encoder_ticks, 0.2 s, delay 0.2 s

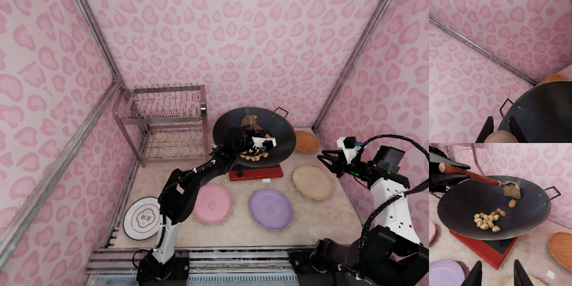R joints -37 71 61 -36 -68 -43, 319 -347 290, 75 59 -28, 62 -79 -2, 30. L joints -40 121 94 32 26 56, 436 -154 312, 41 -91 7, -46 -27 -84, 18. Camera -96 80 871, 66 0 -75, -3 -100 -3
1633,2853,2738,1642,1279,1560,30,1590,3424,3119,2412,2346,2685,18

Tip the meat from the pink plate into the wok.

1633,2853,2738,1642,1279,1560,31,1543,3345,2969,2407,2288,2613,0
